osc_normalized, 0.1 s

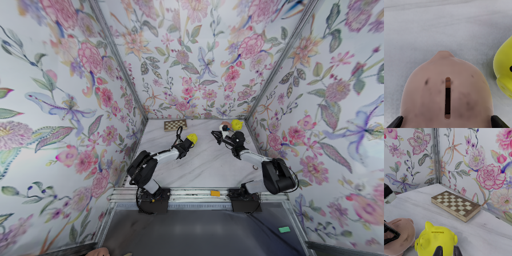R 363 -103 249, 60 80 -4, 80 -60 -4, 10. L 332 156 95, 67 20 -71, 27 -96 -1, 75. Camera -133 55 885, 65 0 -76, 0 -100 0

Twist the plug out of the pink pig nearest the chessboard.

[0.000, 0.010, -0.004, 0.000, 0.002, 0.018, 0.80, -0.007, 0.031, 0.064, -0.100, 0.010, -0.034, 0.27]
